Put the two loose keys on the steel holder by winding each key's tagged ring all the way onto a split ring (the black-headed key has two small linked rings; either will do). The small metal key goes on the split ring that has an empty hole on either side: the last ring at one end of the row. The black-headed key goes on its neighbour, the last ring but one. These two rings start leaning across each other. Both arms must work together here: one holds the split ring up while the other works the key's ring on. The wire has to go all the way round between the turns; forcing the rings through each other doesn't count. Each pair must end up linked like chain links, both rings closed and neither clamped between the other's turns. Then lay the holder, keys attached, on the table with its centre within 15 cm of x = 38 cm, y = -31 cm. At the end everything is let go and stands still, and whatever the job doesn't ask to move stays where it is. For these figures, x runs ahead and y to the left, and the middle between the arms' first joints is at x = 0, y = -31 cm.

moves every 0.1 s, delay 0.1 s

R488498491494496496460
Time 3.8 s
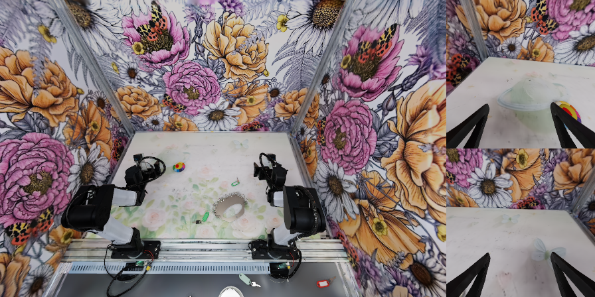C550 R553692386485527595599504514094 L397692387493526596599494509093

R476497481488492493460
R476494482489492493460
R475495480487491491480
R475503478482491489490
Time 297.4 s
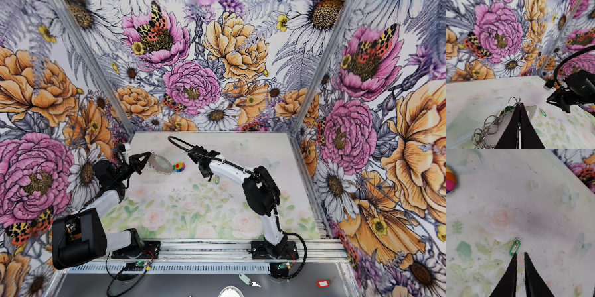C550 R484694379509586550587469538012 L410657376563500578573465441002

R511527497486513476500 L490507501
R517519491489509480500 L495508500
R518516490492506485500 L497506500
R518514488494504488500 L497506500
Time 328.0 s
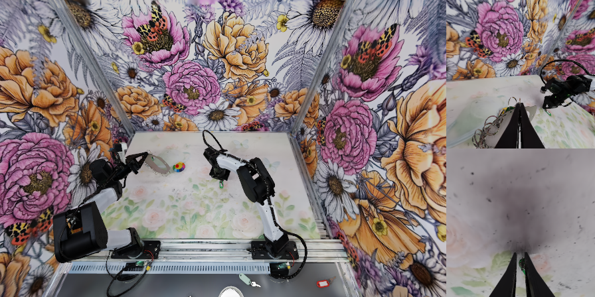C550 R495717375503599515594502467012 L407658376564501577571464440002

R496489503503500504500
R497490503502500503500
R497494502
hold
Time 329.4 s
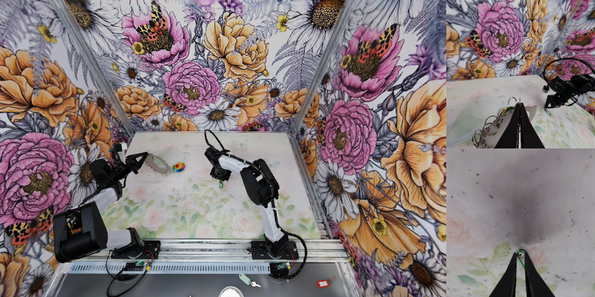C550 R495714373500599517594505467012 L407658376564501577571464440002

R499501493
R499501495
R500501497
R501501498
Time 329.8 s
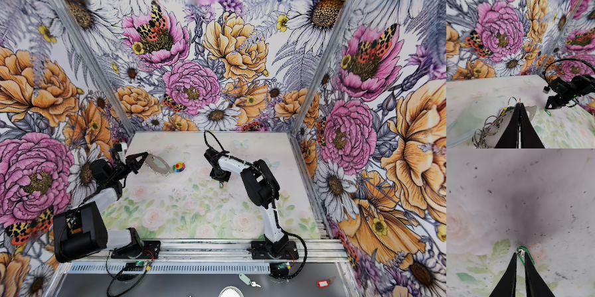C550 R495714372500599517594506467012 L407658376564501577571464440002

R502501498
R502501498
R502501498
hold
hold
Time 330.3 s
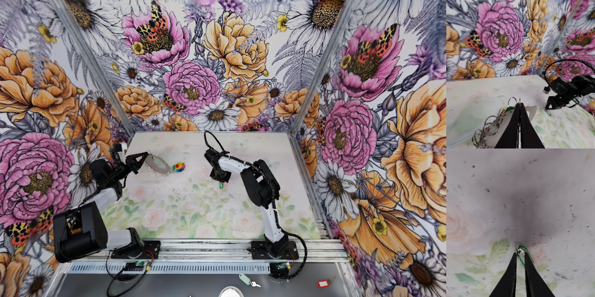C550 R495714371500599516594505466012 L407658376564501577571464440002

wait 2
R500500502500499497500
R500500502500497494500
R499501504500495488500
R499502507499493484500
R501508506498492482500
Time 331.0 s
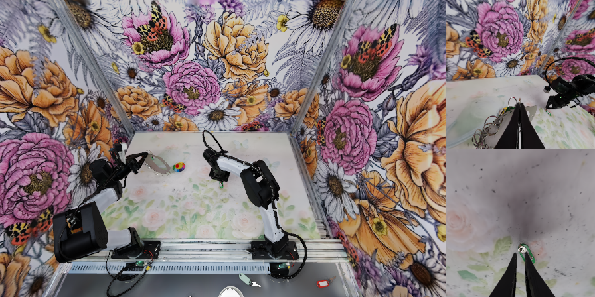C550 R494712372503598519595503468012 L407658376564501577571464440002

R507514502496493481500
R511515498495495485500
R510512499496497489500
R509510499497498492500
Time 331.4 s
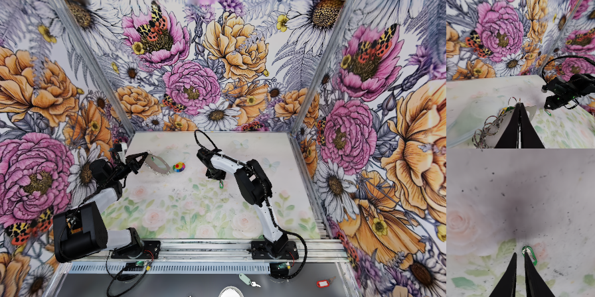C550 R493712373513597519596493473012 L407658376564501577571464440002

R506510501497498494500
R505510501497498495500
R504510501497498495500
R504510500498499496500
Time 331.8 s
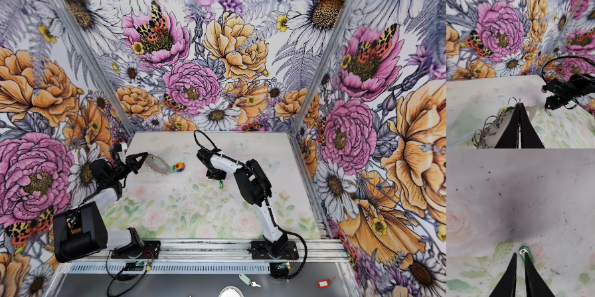C550 R493713373515597518596489475012 L407658376564501577571464440002

R503507499498499497500
R502502500
hold
hold
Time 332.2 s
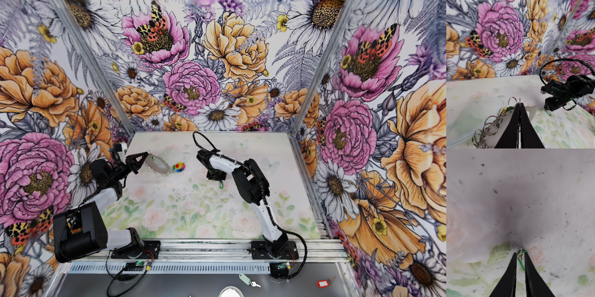C550 R494715373518597516596486476012 L407658376564501577571464440002

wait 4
R501500500
hold
hold
R500500499500500500495
R500500499500500500495
R500500499500500500494
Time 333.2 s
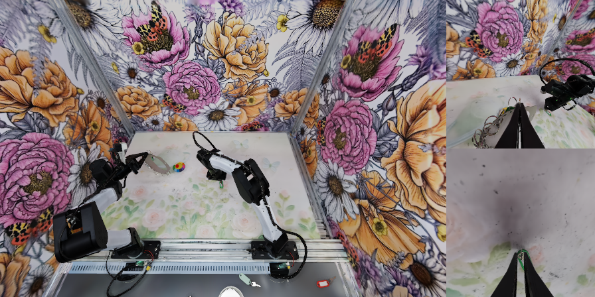C550 R494714373518597516596486476008 L407658376564501577571464440002

R501500500500500500495
R501500500
hold
hold
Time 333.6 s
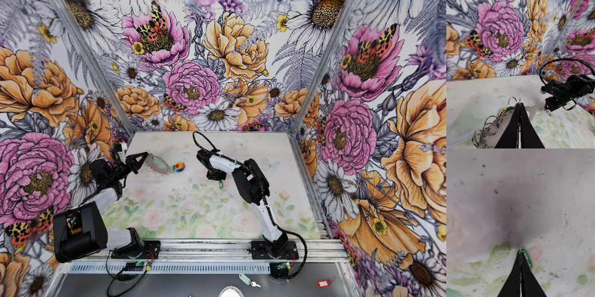C550 R494714373518597516596486476001 L407658376564501577571464440002

hold
R500500499500500500504
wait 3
R501498499502499500500
R501495499503498501500
R502489497505496501500
R502483497507494502500
R501476497510492502500
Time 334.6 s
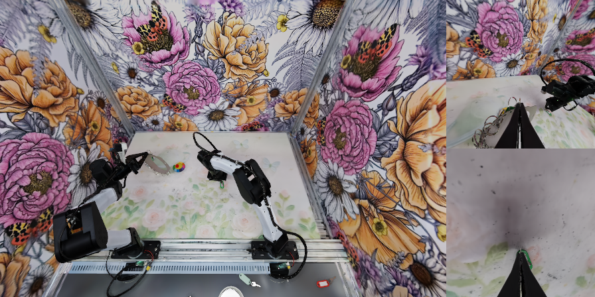C550 R496714372519596518596485478001 L407658376564501577571464440002

R499468499513491504500
R497464503515491504500
R497464505515491505500
R497471506513493504500
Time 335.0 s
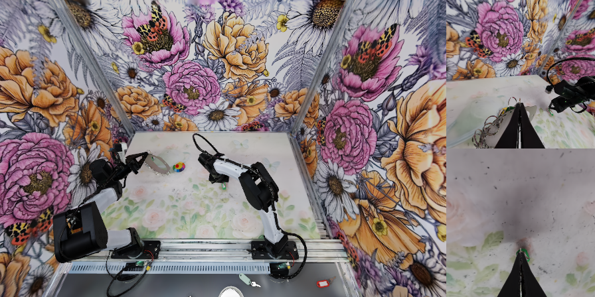C550 R497709369516595527598487485001 L407658376564501577571464440002

R497477505511494503500
R496483506508496502500
R496486506506498502500
R496487506505499503500
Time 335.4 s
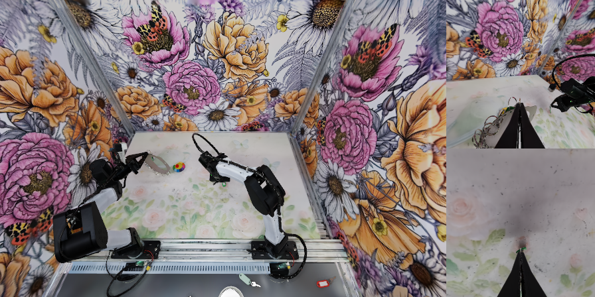C550 R498705369514593534599489489001 L407658376564501577571464440002

R497488505504499503500
R497488504504500503500
R497488504504500503500
R497489503504500502500
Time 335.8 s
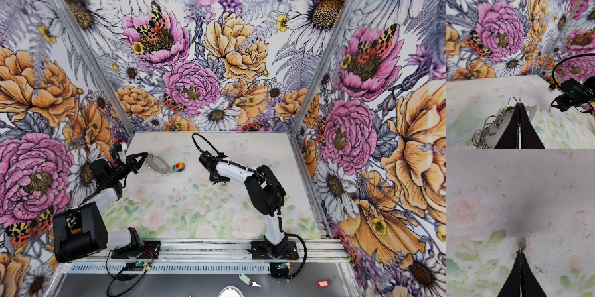C550 R497704370513593536599490490001 L407658376564501577571464440002

R498493503503500502500
R499497501
hold
hold
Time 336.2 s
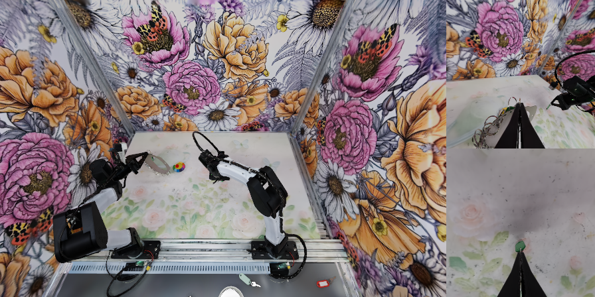C550 R497702371512592538599492490001 L407658376564501577571464440002

hold
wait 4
R500489499504495501500
R500477497508490503500
R500464497512485505500
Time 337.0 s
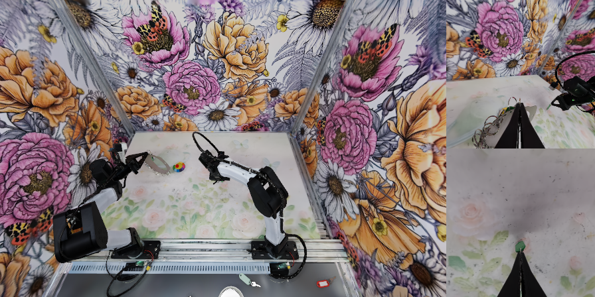C550 R497701370511591540599492492001 L407658376564501577571464440002

R498456499515483506500
R496457502516482506500
R495462502515481505500
R495465501514481505500 L502500499
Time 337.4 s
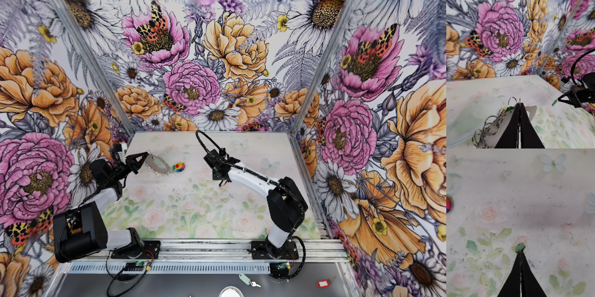C550 R499688368498585553600498507001 L407658376564501577571464440002

R494463501515480505500 L504500498
R492462500515479506500 L509501497
R491461500514479507500 L514501495500501500499
R489464500514480507500 L522502492
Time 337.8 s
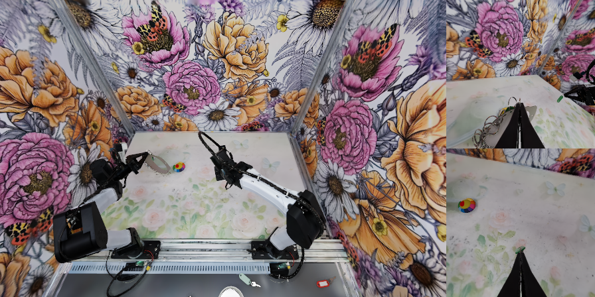C550 R499677366484576563597500525001 L408658376565501576571464440002

R488467500514480507500 L525503490500502500499
R483474497514479507500 L529504489500502500499
R479477495515479507500 L531505490499502500499
R474481494515479508500 L534506489499502500499
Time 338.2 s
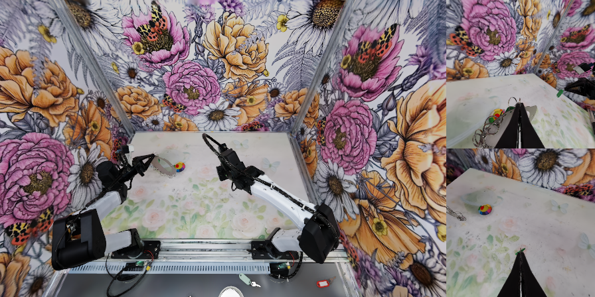C550 R498668364469566569591500541001 L417659373568500573568465436002

R471482493515479508500 L536506489
R475484496512484507500 L537507489499501500499
R479486499508489506500 L537508489499500500499
R484487501505493506500 L522506494
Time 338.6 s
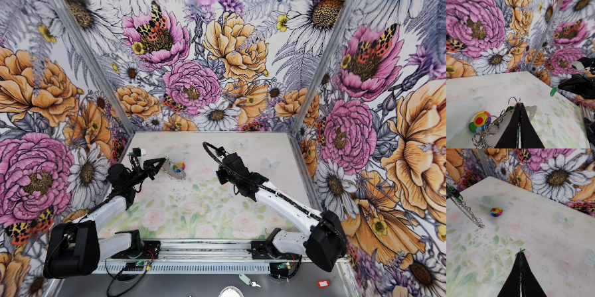C550 R494666362457557570584498554001 L431660368573501568564464432002

R487490502503495505500 L522506494499498501499
R488492501503496504500 L526505493500499501499
R489494500502496504500 L523505494
R490495500501497503500 L527506492500500501499
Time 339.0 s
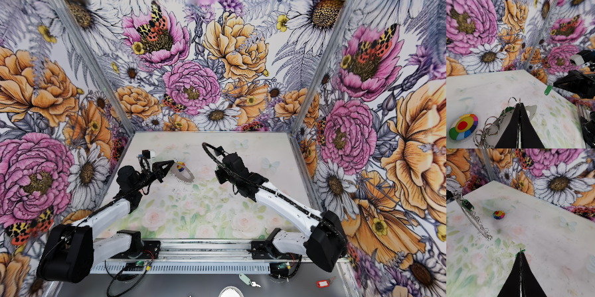C550 R493664362454554570583497556001 L441661365575502566562464430002

R492497499501498502500 L528505492501499501499
R492498500 L523503494
R492498499 L525504493502499500499
R492498500 L527503494502499500499
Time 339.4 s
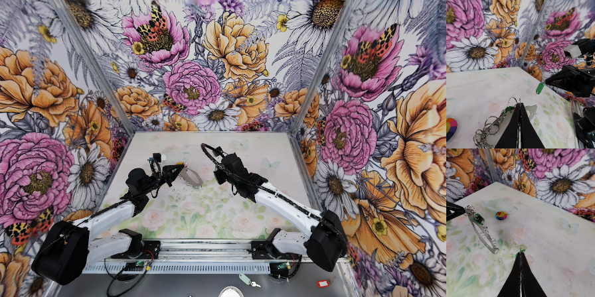C550 R491664361452553570581498558001 L452663361578503562559463428002

R493498501 L521503496
R494498501 L524502495502499500499
R494498501 L526499495503499500499
R493498501 L531498494504499499499
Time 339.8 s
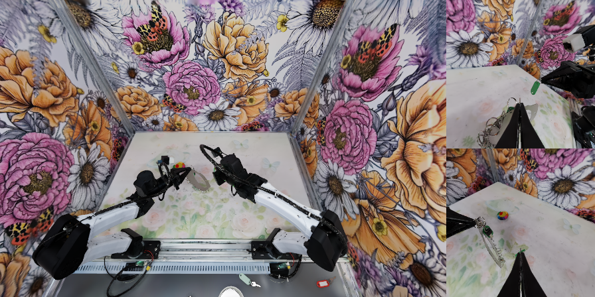C550 R490664360451553569581497559001 L461665358580505560558463427002

R493498501 L530496495504500499499
R494499502 L519489500506498498499
R494498502 L515484503507497497499
R495499503 L514481503507498496499
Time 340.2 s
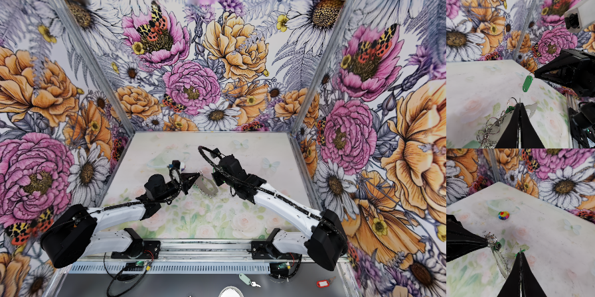C550 R489663359451553569580497560001 L470670355581508558556463426002

R495498503499501503500 L515483502507499497499
R495499503499501503500 L511484502506499497499
R495499503 L510485502506499497499
R494498503 L509485502506499497499
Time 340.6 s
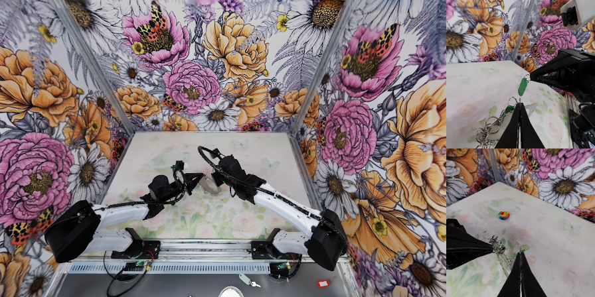C550 R489663359451553569580497559001 L474669354582508557556463426002

R494499503 L510485501506499497499
R494499503 L511485501506499497499
R494498503 L510484501506499497499
R494499503 L509485502505499497499
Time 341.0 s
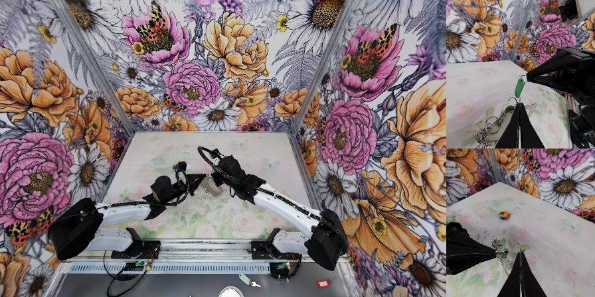C550 R488663359451553569580497560001 L477670353582507557556464425002

R495498503 L505485502505499497499
R496498503 L504485503505499497499
R497496503 L503485503505499497499
R497496503 L503486503505499497499
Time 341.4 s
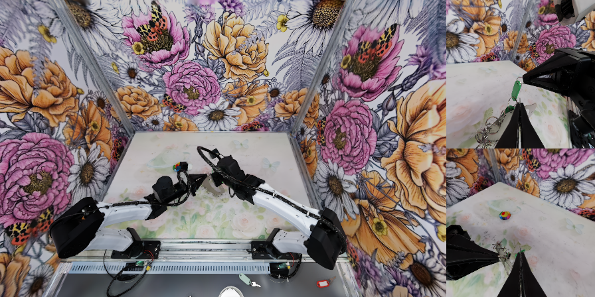C550 R488664359451553569581498559001 L478670353582507557556464425002

R498496502 L503486503505500497499
R498496502 L503486502505500497499
R499495501 L502487502505500497499
R499497501 L501490501504500498499
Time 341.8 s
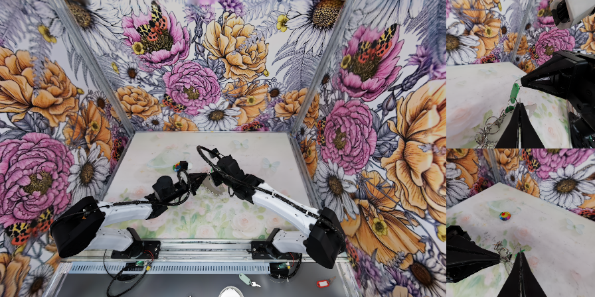C550 R487664359450553569581499559001 L478668353582505558555464425002

L500495500
L500499500
hold
hold
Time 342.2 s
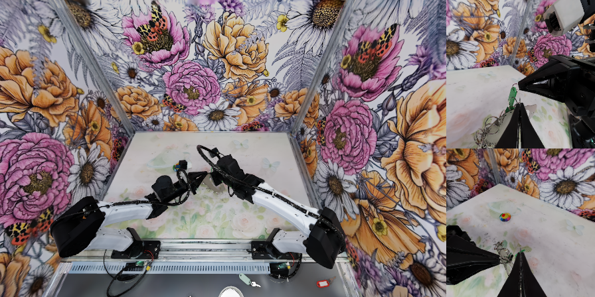C550 R487663360450552569581499559001 L479666354582502558555466424002

hold
hold
hold
R499501498 L500502500498500500499
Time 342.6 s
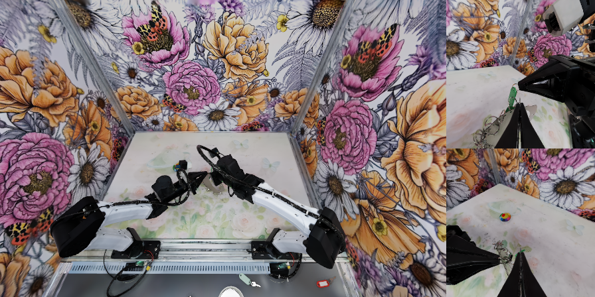C550 R487663360450552569581499559001 L479666354582502558555466424002

R498501497 L500502500497500499499
R498501496 L500502500496500498499
R498501496 L500502500495500497499
R498502496 L500502500494500496499
R498502496 L500502500494500496499
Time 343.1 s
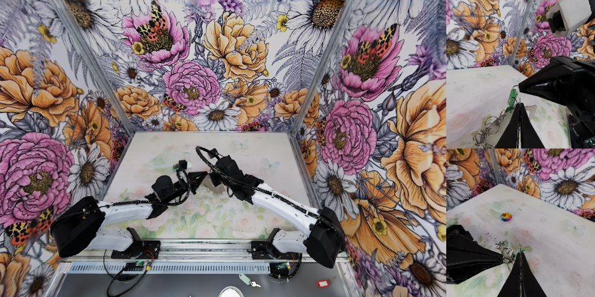C550 R486663359450552569581499559001 L479666354582502558554464424002

R499503496 L500502500494500496499
R499503496 L500501500494500496499
R500503497 L500501500495500497499
R501503498 L500501500496500498499
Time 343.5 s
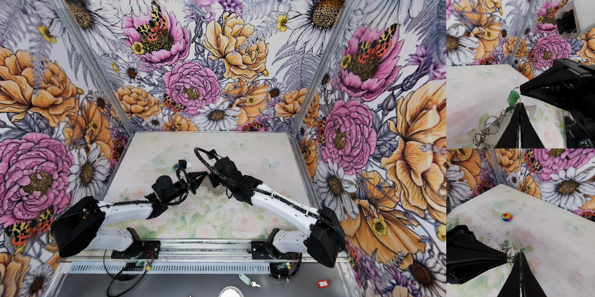C550 R485663357450552569581499559001 L479666354582502558553459426002

R502503499 L500501500497500499499
R502503499
R502503499
R501503499
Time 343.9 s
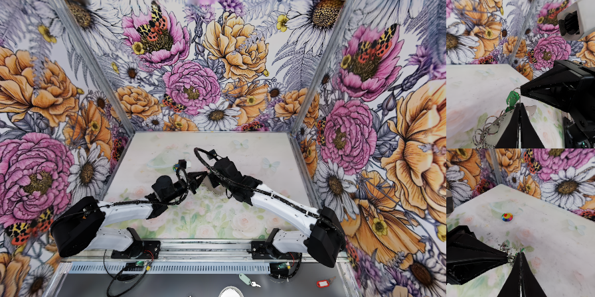C550 R485663357450552569581499559001 L479666354582502558553458427002

R501503499
R501503499
R501503499
R501503499
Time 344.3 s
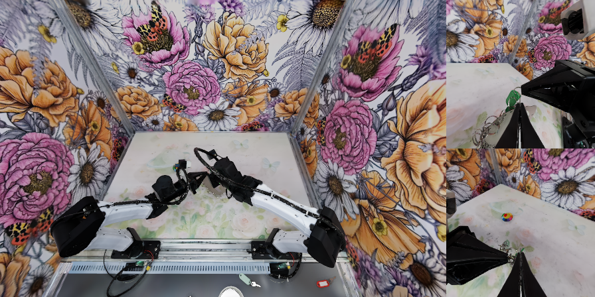C550 R485663357450552569581499559001 L479666354582503558553456427002

R501502499
L500498500
L500498500
L500498500
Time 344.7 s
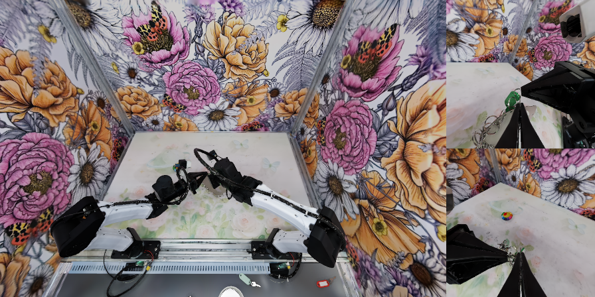C550 R485664357450553569581499559001 L479667354582503558553456428002

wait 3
R499498501
R498497502
R498497503
R497496504
R496496503
R494496502
R493496502
R493495501
R493495502
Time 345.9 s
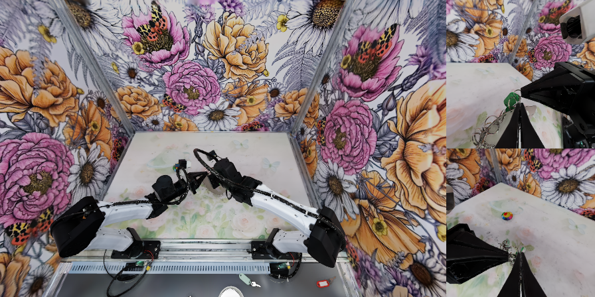C550 R485664357450552569581499559001 L479666354582503558553456427002

R494495503
R494495503
R494496503
R494496503
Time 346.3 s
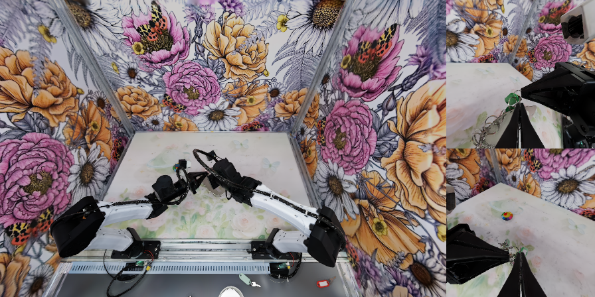C550 R484664357451552569581498559001 L479666354582503558553456427002

R494496503
R496496502
R498498501
hold
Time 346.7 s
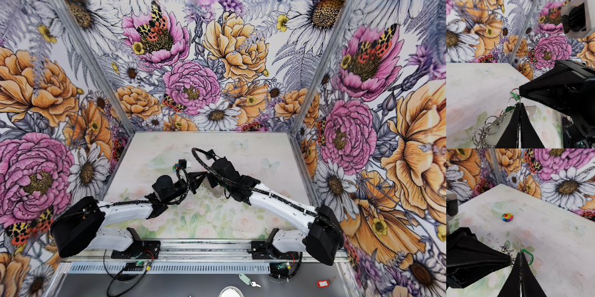C550 R483663358450552570581499559001 L479666354582503558553456427002

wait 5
R502501501
R504501503
R505501503502500501500 L500500499502500501499
R505500502503500502500 L500500499504500502499
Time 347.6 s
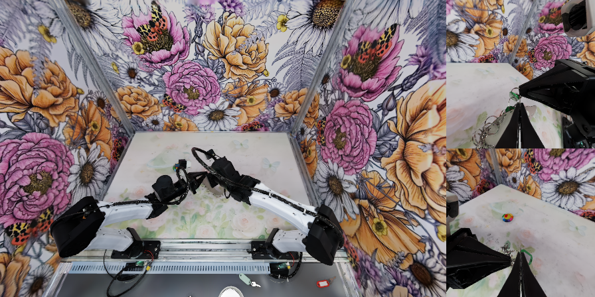C550 R483663358450552569581499559001 L479666354582503558553456427002

R507500503508500505500 L500500499508500505499
R509501502511500507500 L500500499512500508499
R509499501516500510500 L500500499516500511499
R505493501519499513500 L500500499519500514499
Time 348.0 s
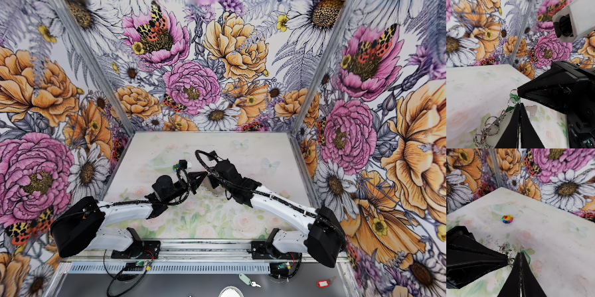C550 R484665358448547571581500559001 L479666354582503558555464424002

R503488501523500516500 L500501499521500516499
R503482502525500518500 L500501499522500517499
R503479502527501519500 L500501499523500517499
R504477501527501519500 L500501499522500517499
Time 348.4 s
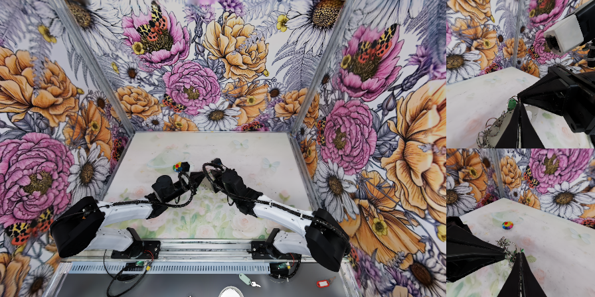C550 R485668358443529577580500560001 L479666354582502558558488419002

R503477501525502518500 L501502499521500516499
R504479501523502516500 L501502499519500514499
R505480500519502513500 L501502499515500511499
R506482498516502511500 L500502499511500509499
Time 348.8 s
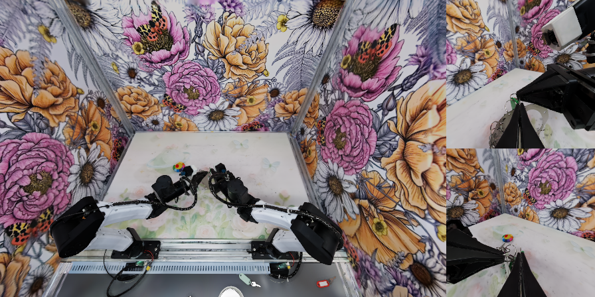C550 R485667359440506580580499560001 L479665354582502558557513419002

R507484498511502508500 L500502499507500506499
R507488498508502505500 L500503499504500503499
R507494498505502502500 L500503499
R507500498503502500500 L500503499
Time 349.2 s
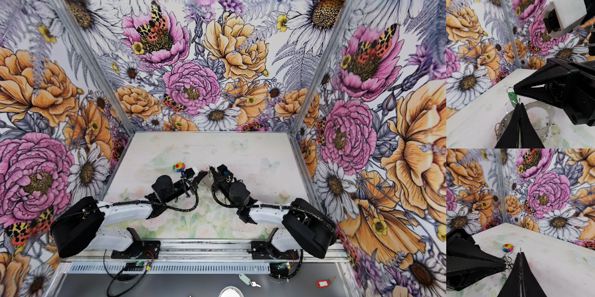C550 R484662359440493580580500560001 L479665354582502558556522420002

R507504499 L501504499
R506504499 L500504499
R503502499 L500505499
L500505500
